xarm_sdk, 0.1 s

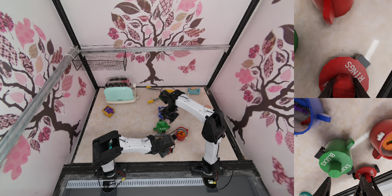R 279 -79 137, -8 7 -99, -67 -74 0, 48. L 120 -51 40, 23 -39 -89, -87 -50 -1, 28. Camera -139 68 879, 65 0 -76, -2 -100 -1
right.set_servo_cartesian([278.7, -78.9, 136.6, 179.9, 6.5, -42.4])
right.set_gripper_position(426)
left.set_servo_cartesian([119.7, -51.1, 40.1, -179.5, -27.1, -60.3])
left.set_gripper_position(251)

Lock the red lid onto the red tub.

right.set_servo_cartesian([264.2, -136.7, 162.6, 183.1, 14.9, -45.9])
right.set_gripper_position(429)
left.set_servo_cartesian([121.1, -55.0, 86.1, -179.5, -27.1, -60.7])
left.set_gripper_position(5)
